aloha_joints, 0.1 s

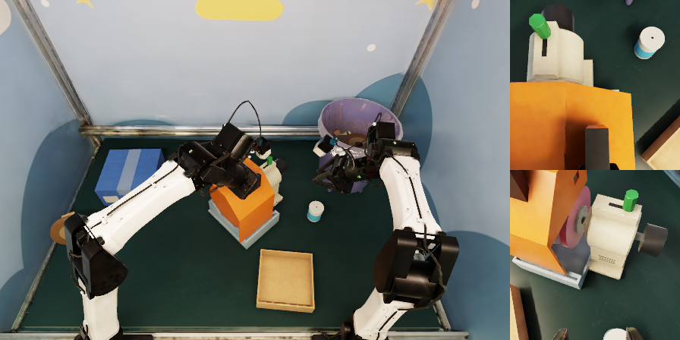R joints -8 97 94 -68 -47 -64, 378 -236 250, 33 69 -65, 90 -44 0, 34. L joints -44 111 116 -58 1 1, 352 -46 255, 42 -43 -80, -73 -69 -1, 12. Camera -133 -43 882, 64 -2 -76, 0 -100 2
[-0.760, 1.944, 2.027, -1.005, 0.020, 0.025, 0.13, -0.144, 1.696, 1.646, -1.186, -0.822, -1.111, 0.36]

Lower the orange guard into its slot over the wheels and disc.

[-0.762, 1.976, 1.959, -0.901, 0.017, 0.015, 0.00, -0.144, 1.696, 1.646, -1.186, -0.822, -1.111, 0.36]
